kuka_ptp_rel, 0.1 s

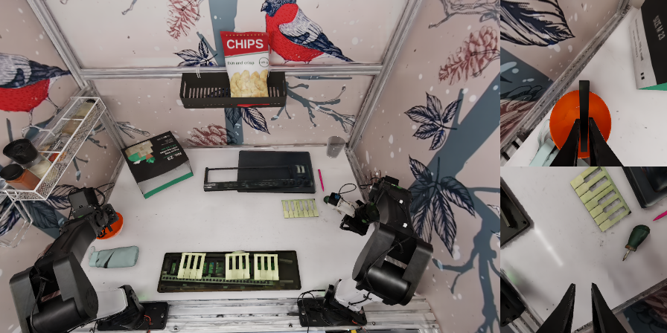R joints -30 85 61 -65 -20 -86, 249 -385 112, 19 28 -94, 82 -57 0, 20. L joints 26 74 40 -17 -7 -9, 293 471 105, 50 39 -77, 60 -80 -2, 10. Camera -131 -52 874, 65 -1 -76, -2 -100 0

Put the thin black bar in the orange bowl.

R: GRIP(19.7)
L: PTP_REL {A1 0.09, A2 0.18, A3 0.12, A4 0.07, A5 0.03, A6 -0.13}
L: GRIP(4.8)
